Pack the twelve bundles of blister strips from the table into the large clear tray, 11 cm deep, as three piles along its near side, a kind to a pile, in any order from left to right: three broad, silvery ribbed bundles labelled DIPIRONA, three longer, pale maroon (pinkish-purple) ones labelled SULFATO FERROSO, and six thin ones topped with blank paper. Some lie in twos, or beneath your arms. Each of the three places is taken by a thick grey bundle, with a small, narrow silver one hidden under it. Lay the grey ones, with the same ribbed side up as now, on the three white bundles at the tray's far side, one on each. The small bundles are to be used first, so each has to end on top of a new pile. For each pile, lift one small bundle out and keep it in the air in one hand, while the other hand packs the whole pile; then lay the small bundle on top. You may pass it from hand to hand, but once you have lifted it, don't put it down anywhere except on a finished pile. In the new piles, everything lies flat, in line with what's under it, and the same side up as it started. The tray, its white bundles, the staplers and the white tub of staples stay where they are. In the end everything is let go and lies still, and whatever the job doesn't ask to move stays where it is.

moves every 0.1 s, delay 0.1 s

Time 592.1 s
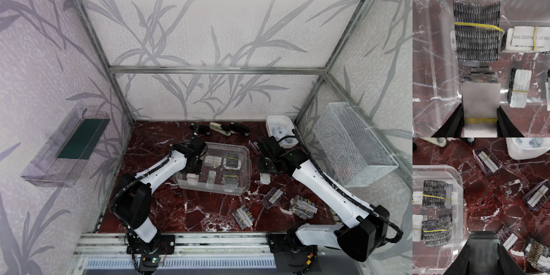C551 R568677351506588547599500486032 L484697357504596528599500486045

hold
hold
hold
hold
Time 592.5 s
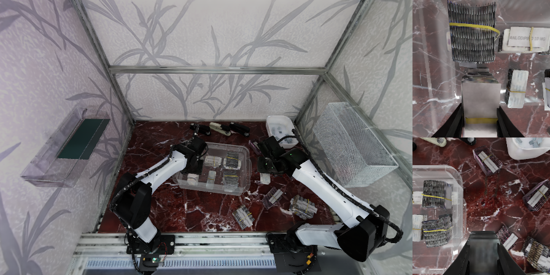C551 R568677351506588547599500486032 L485697358505596529599499486045

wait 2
L499500499500500501515
L499500499500500501515
L499500500500500501514
hold
